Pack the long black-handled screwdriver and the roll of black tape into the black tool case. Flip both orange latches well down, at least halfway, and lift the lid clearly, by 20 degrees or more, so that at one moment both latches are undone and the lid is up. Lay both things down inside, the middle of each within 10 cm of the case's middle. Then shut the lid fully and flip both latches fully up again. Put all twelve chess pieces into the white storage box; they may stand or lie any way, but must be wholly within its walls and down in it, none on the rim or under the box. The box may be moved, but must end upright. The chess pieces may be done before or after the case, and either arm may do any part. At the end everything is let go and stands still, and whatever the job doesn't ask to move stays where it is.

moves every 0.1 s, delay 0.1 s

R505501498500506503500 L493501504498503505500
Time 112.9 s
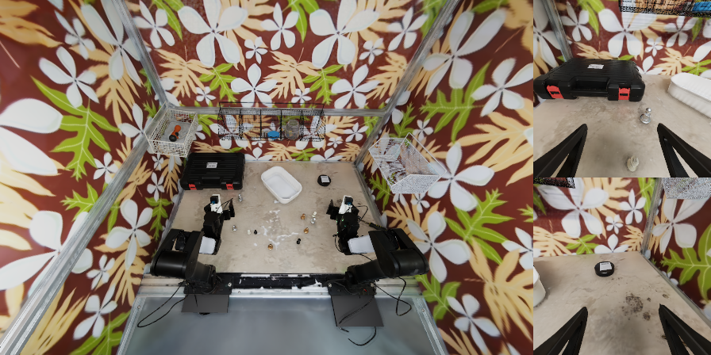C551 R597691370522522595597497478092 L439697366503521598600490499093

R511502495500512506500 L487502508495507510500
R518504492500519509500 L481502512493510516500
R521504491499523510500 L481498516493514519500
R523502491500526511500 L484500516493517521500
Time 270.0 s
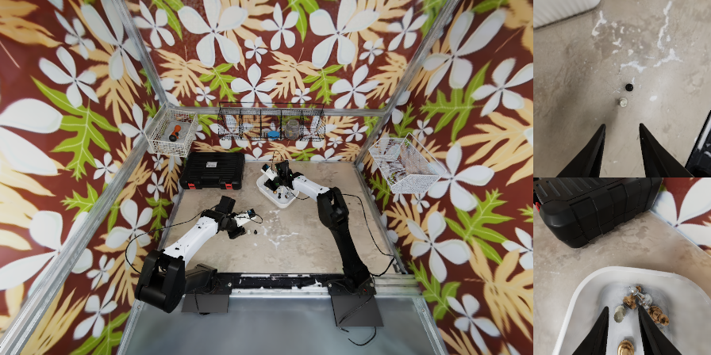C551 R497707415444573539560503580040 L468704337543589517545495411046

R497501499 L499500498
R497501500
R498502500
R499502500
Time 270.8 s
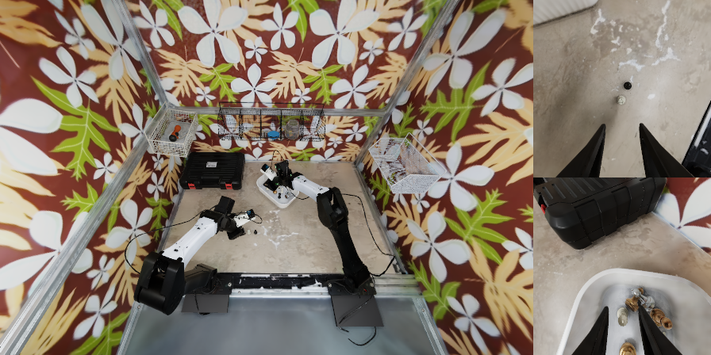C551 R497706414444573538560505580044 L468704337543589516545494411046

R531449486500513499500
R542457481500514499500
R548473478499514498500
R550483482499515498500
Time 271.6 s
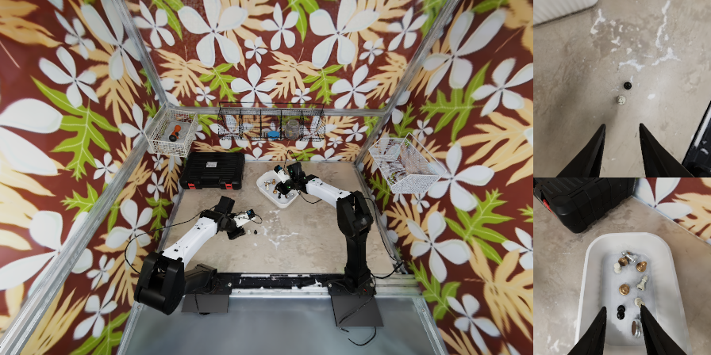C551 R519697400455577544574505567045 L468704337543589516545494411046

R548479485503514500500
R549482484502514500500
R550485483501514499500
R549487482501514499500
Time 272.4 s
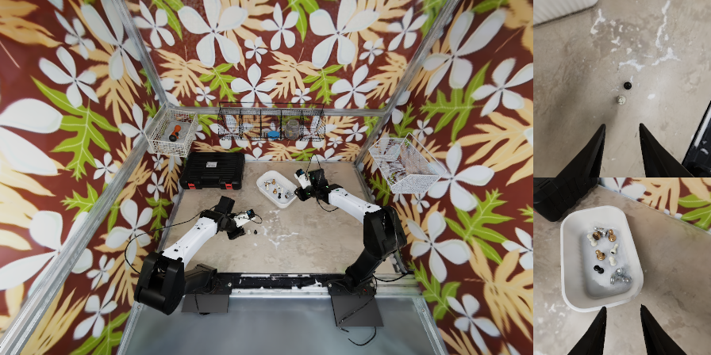C551 R546691389466578553586504550045 L468704337543589516545494411046

R547492478499513498500
R544496477498512498500
R539499479498511498500
R532500481498510498500
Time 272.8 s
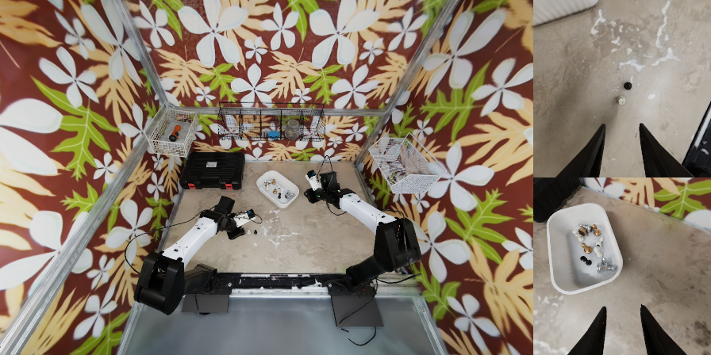C551 R557689384471578556591504542045 L468704337543589516545495411046

R527500483497508498500
R524500484498508498500
R522500485498507498500
R519501486498506498500
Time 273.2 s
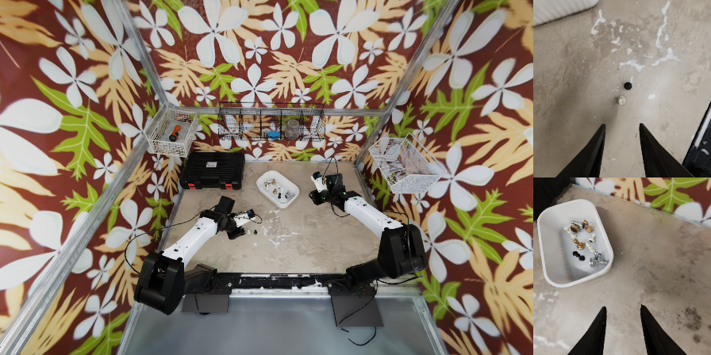C551 R561689382473578556592504539045 L468704337543589516545495411046

R518500488498506498500
R518500488498506498500
R519500486498506498500
R520500486498506498500
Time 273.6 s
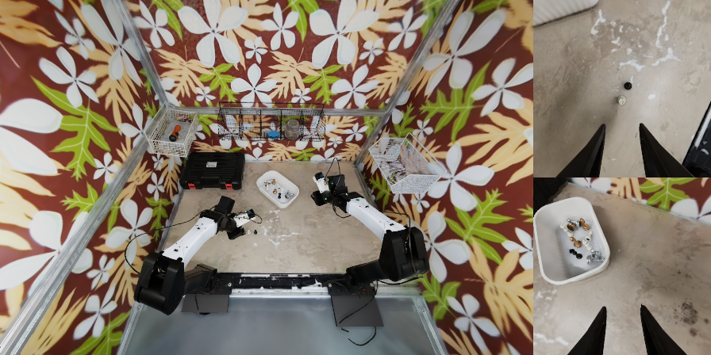C551 R563689381474578556593504537045 L468704337543589516545495411046

R517501487498505498500
R514501489498505498500
R511502490498504499500
R511502490499504499500
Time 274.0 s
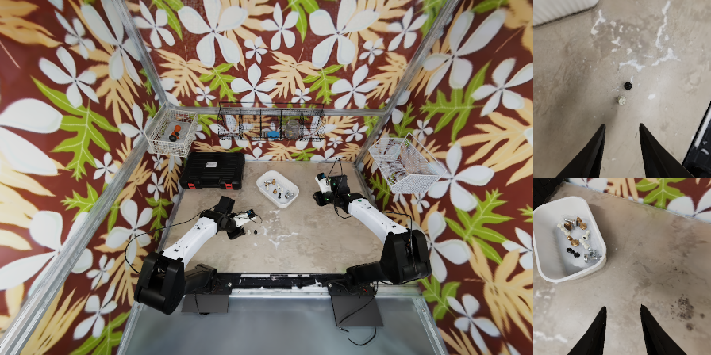C551 R565689381475579556593504536045 L468704337543589516545495411046

R511502490499504499500
R510501491499504499500
R508499494500503499500
R505499497
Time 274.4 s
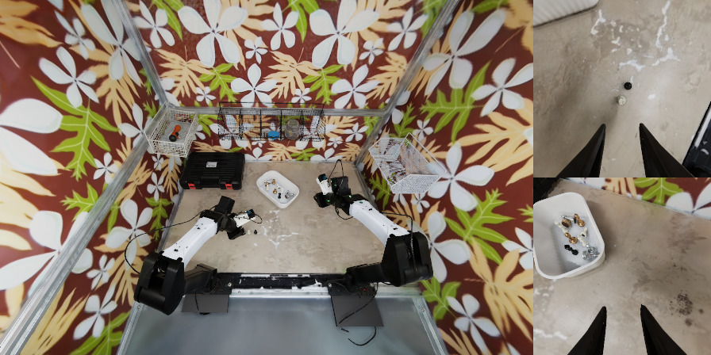C551 R567688379477579557594503534045 L468704337543589516545495411046

R504502497
R502503498
hold
hold
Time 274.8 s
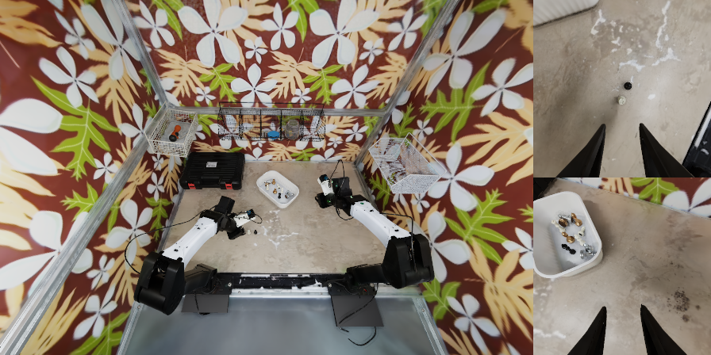C551 R568689378478580556594503533045 L468704337543589516545495411046

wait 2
L505509503
L509517505
L514526507
L516532506
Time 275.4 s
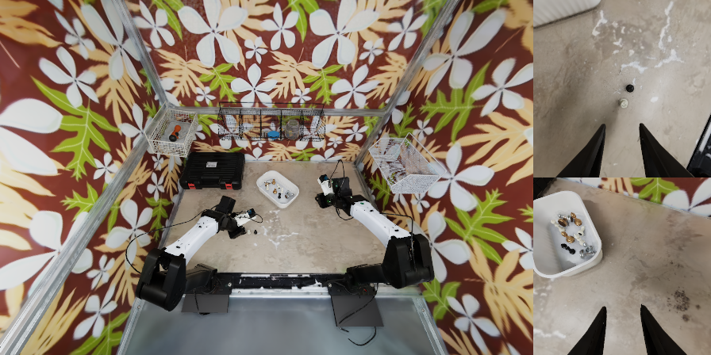C551 R568689378478580556594503533045 L470708338543589516545494411046

L516531508
L515529510
L512524510503498500500
L510521508503498500500
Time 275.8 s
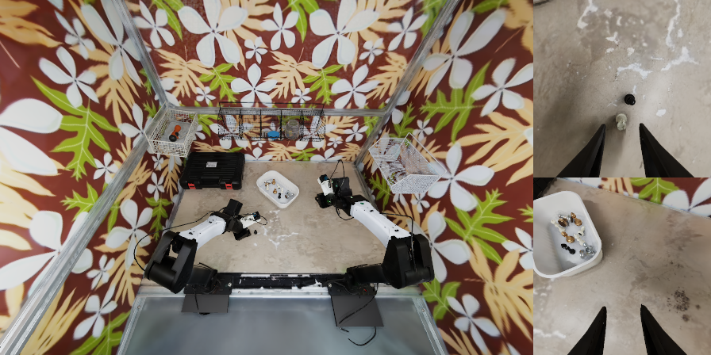C551 R568689378478579557594503533045 L474717340543589514544493411046

L506513505502498500460
L503507503502498500460
L501504501501499501476
L499506495499499502491
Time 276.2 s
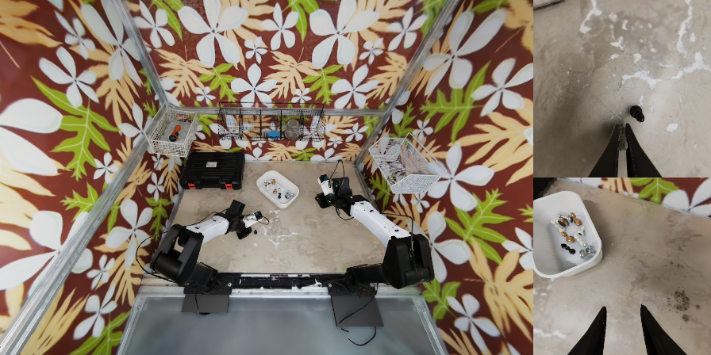C551 R568689378478580557594503533045 L476719343544588517545495411010

L498506495499499502491
L498506495499499502491
L498505495
L499504496
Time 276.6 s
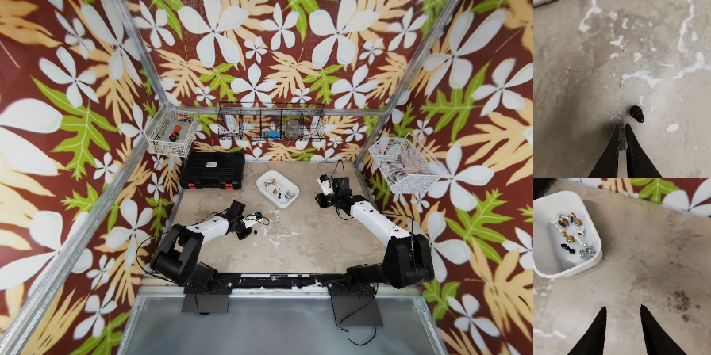C551 R568689378478580557594503533045 L476719342544588518546495411010

L498493497
L497483497
L497468498
L499453502
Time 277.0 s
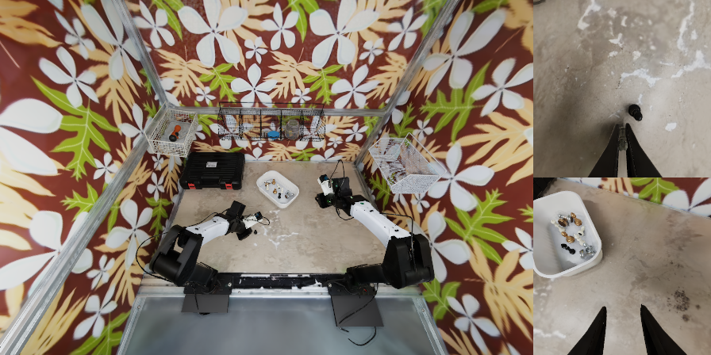C551 R568689378478580557594503533045 L475718341542589516546494411010

L501452505
L499460502
L497478496497501501491
L497488495497501501491
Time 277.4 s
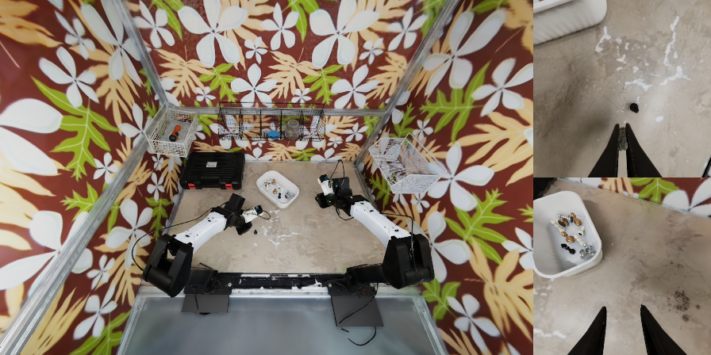C551 R568689378478580557594503533045 L476706343542589517546495411010

L498491497
L500490501
L501490503
L501489504
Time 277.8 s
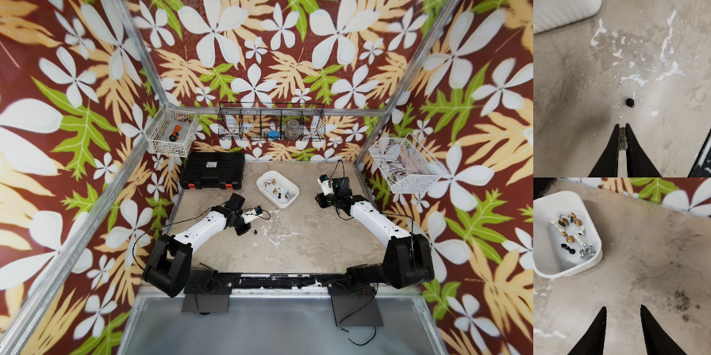C551 R568689378478580557594503533045 L476706342541590515546494412010

L502490504
L501492502
L501495501
L500498500
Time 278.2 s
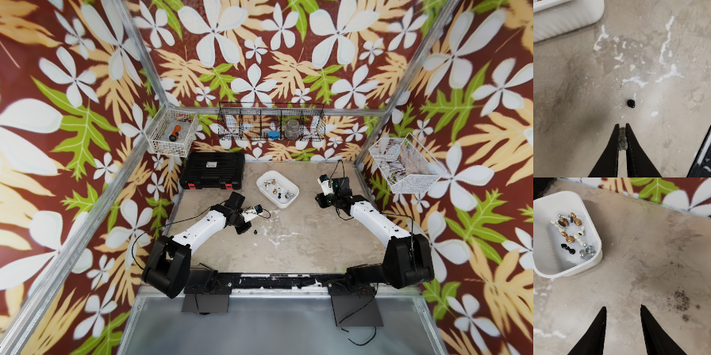C551 R568689378478580557594503533045 L476704342542589516545495411010

hold
hold
hold
hold
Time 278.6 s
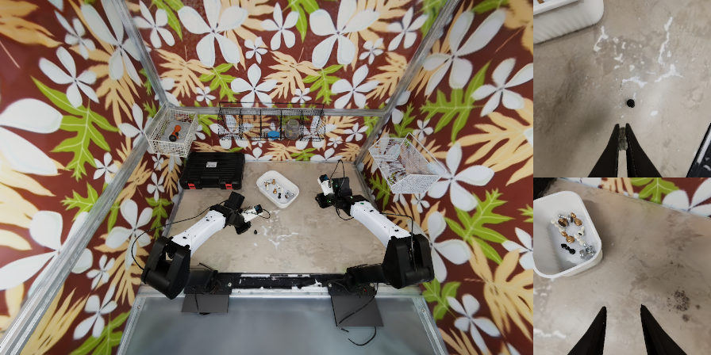C551 R568689378478580557594503533045 L476704342543589516545495411010

hold
L505493510500497500491
L510485520501494499491
L516482530501491499491
L518487533499489500491
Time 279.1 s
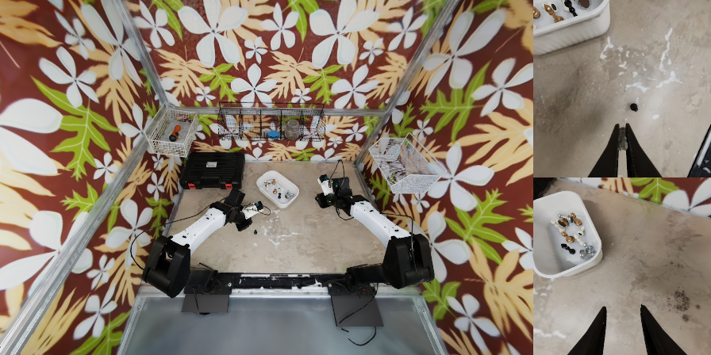C551 R568689378478580557594503533045 L478698348545587521548497412010

L518496533497487501491
L518500534497486502491
L518503536497486502491
L519505538498486502491
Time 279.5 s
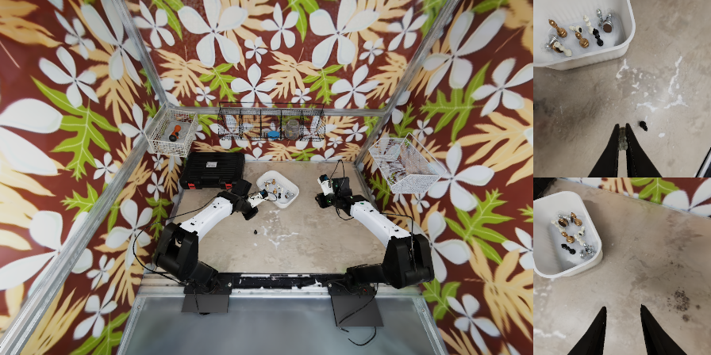C551 R568689378478579557594503533045 L485694359543587524556495417010

L519506540499486501491
L519507540500486501491
L520507541500486501491
L521506542501486501491
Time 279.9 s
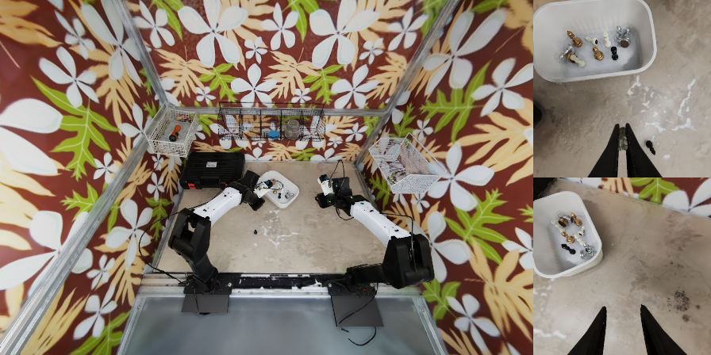C551 R568689378478579557594503533045 L491694371540587528564494424010

L522506542501486500491
L521508541501486501491
L521509541500486501491
L521510540500486501491
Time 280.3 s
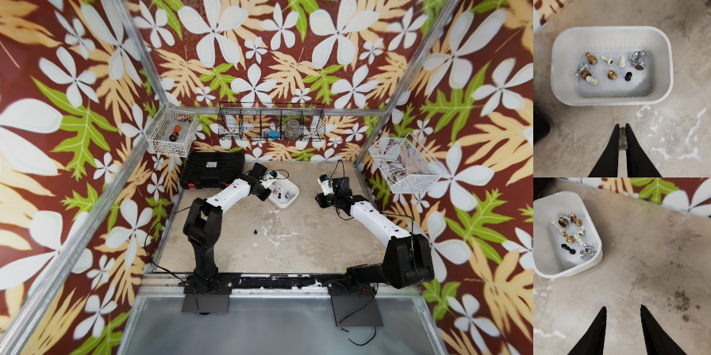C551 R568689378478579557594503533045 L498693385539586534572495431010

L520512538499486501491
L519515536498486502491
L518517536498486502491
L518520535498486502491
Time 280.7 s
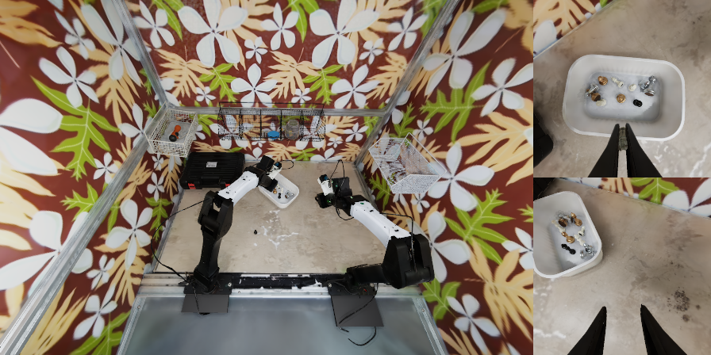C551 R568689378478579557594503533045 L506693400537584540580494440010

L516529531497487503491
L515536528497488503491
L511548520496491504491
L509555514496493504491
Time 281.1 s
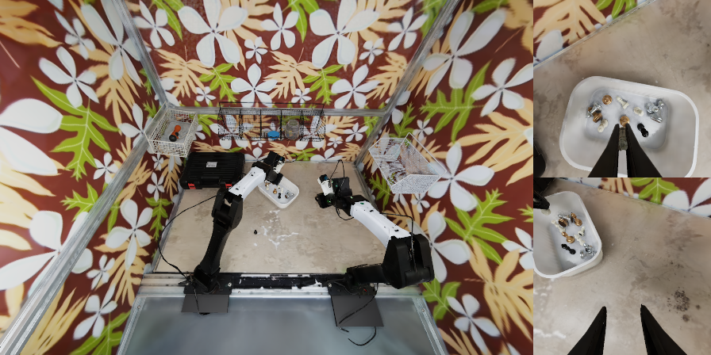C551 R568689378478579557594503533045 L511698408534584543584493446010

L506554508497495503491
L507548508499496502491
L507532507502497501491
L505524505502497502491
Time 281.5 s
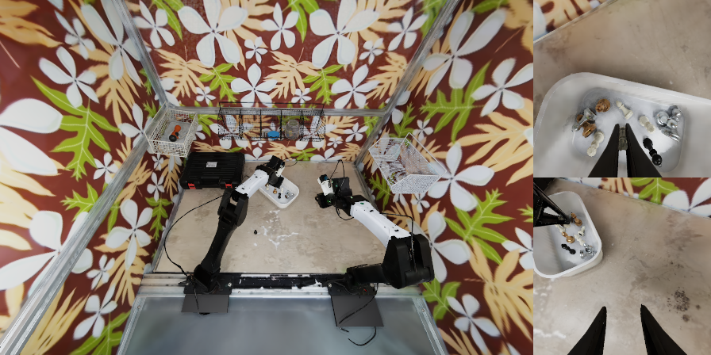C551 R568689378478579557594503533045 L511709410532586541585493448010

L503521502501497502531
L503521500500497502531
L502522499499498503523
L502523498499498503500
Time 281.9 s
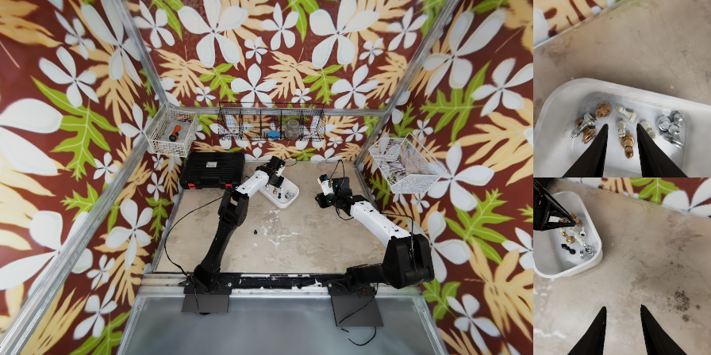C551 R568689378478579557594503533045 L512709411532585543585494448040

L501521497498498503500
L500516498498498502500
L499506500
L499499502
